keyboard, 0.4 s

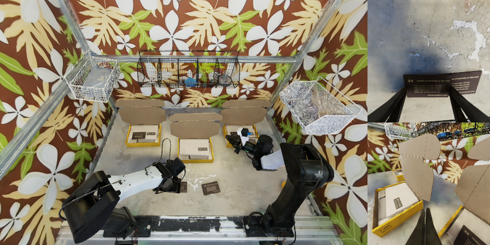R 249 686 453, -79 11 60, 60 0 80, 0. L -76 788 217, 3 100 9, 100 -2 -8, 80. Camera 802, 0 77 63, 100 0 0

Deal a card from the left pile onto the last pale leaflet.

L> d8 r58 w12 i2 x10
